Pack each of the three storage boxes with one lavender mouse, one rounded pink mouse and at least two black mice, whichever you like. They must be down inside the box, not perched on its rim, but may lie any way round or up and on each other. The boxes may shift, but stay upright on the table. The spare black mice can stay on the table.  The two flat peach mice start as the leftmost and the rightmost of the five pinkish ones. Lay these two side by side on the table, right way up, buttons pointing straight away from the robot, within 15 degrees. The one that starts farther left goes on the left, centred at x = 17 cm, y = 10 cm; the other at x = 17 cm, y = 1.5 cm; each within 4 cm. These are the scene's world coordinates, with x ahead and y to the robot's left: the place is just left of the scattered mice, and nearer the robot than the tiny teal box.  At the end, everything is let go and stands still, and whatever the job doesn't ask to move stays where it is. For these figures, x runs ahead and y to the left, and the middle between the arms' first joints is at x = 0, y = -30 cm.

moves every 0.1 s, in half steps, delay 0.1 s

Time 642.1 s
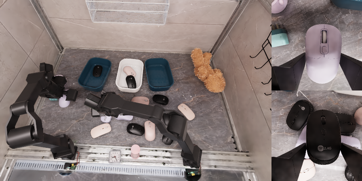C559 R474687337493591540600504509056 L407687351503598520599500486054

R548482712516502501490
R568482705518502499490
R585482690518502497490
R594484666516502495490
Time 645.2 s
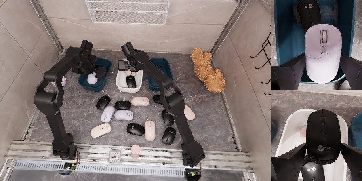C559 R501682406495583556600500508056 L440685389506597524598500478054

hold
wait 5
R502508500 L500512500
R498514502 L500522502
R500520500 L500528500
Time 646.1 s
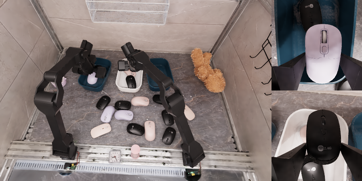C559 R501683406495582556600501508056 L440686389506597524598500478054

R500520500 L500528500
R500522500 L500528500
R500520502 L500528500
R500522500 L500528500
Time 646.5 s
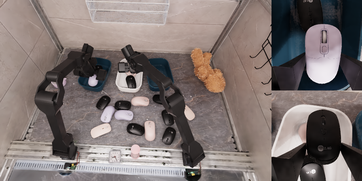C559 R501687406495583556600500508056 L440692389506597524598500478054

R500522500 L500528500
R500524500 L500528500
R500520500 L500528502
R500520500 L500526500
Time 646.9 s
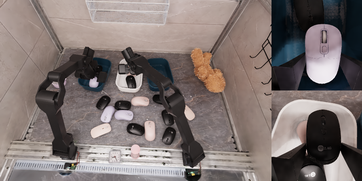C559 R501691406495582556600501508056 L440697389506597524598500478054

R500516500 L500522500
R500512500500500498514 L500512500500502500515
R500510500500500498513 L500508500500502500515
R500498502500500500511 L500496500500500500512
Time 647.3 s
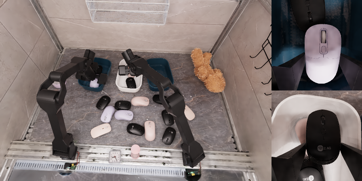C559 R501694406495582556600500508065 L440701389506597524597500477064

R500492500 L500486498
R502486500 L500476500
R500482498 L500472500
R500480498 L500470500
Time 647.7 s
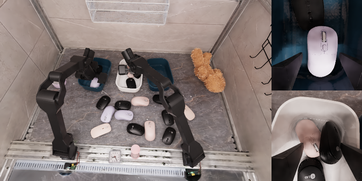C559 R501692406495583556600500508067 L440698389506597524597500477069

R500480500 L500472498
R502480500 L500470500
R500482498 L500470500
R500482498 L500470500502500500508
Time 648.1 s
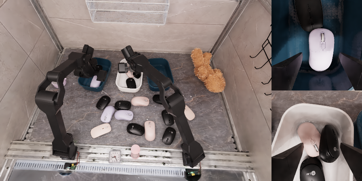C559 R501687406495582556600500508067 L440692389506597524597500477069

R502482500 L500470498502500500508
R502482500 L500472498500500500505
R500482498 L502470500
R500492500 L502482500
